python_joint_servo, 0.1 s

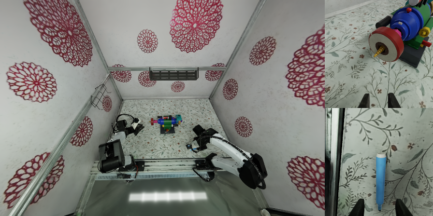R joints 28 62 39 -68 -5 -76, 122 -226 64, -1 7 -100, 97 24 1, 36. L joints 17 78 31 -7 59 46, 297 241 110, 53 -75 -40, -80 -60 5, 22. Camera -137 65 878, 65 -1 -76, -2 -100 0
right.servo_j([0.483, 1.075, 0.674, -1.184, -0.088, -1.331])
right.gripper.move(0.036)
left.servo_j([0.292, 1.358, 0.534, -0.114, 1.034, 0.799])
left.gripper.move(0.022)

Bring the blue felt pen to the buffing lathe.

right.servo_j([0.465, 1.081, 0.676, -1.199, -0.030, -1.332])
right.gripper.move(0.037)
left.servo_j([0.159, 1.106, 0.525, -0.225, 0.942, 0.579])
